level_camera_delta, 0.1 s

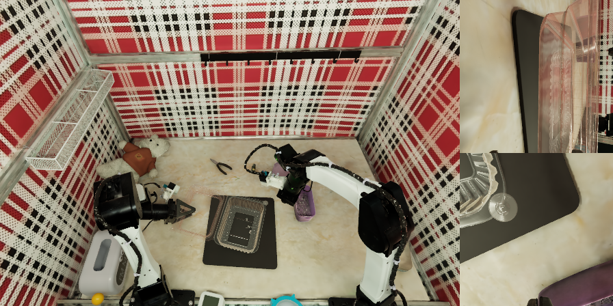R 178 795 467, -12 99 6, 50 1 86, 3. L -176 850 452, 91 39 17, 41 -91 -11, 47. Camera 899, -2 75 66, 100 3 0

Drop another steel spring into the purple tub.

R529493512504503504498 L500500500500500500501
